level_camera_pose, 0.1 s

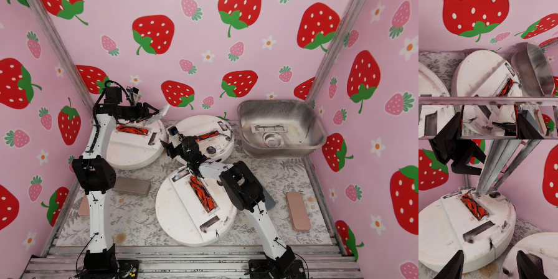R -188 759 642, -71 12 70, 70 0 71, 61. L -258 672 725, 71 49 51, 68 -67 -29, 63. Camera 908, 1 76 65, 100 -1 0
R453690410429512570570500571061 L436668431571549551568433471063

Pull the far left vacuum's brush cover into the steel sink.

R458673411422493563563497578067 L442663430578542546559425469044
